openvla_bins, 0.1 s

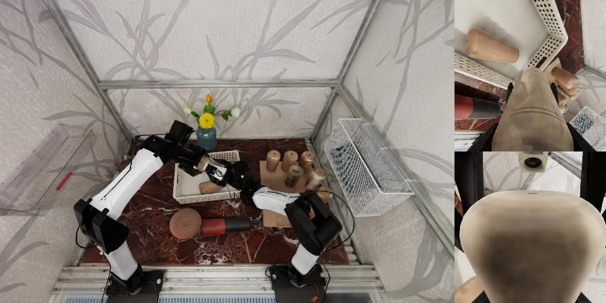R -69 65 822, -75 -36 55, 45 -89 3, 59. L -97 49 765, 48 28 83, 46 -89 3, 67. Camera 878, -1 -65 -76

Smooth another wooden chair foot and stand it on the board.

128 128 128 128 128 128 52 128 128 128 128 128 128 87
